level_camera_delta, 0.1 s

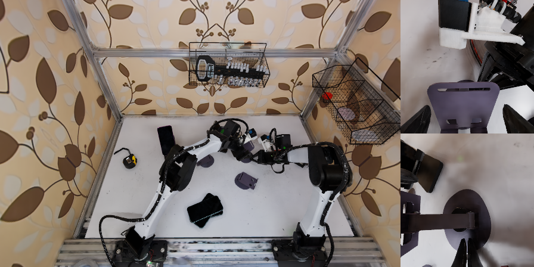R 269 868 580, -65 65 39, 76 60 26, 0. L 225 812 595, 70 68 21, 28 0 -96, 82. Camera 885, 0 76 65, 100 0 0

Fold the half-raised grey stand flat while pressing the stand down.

R500502498 L500504501501499501499
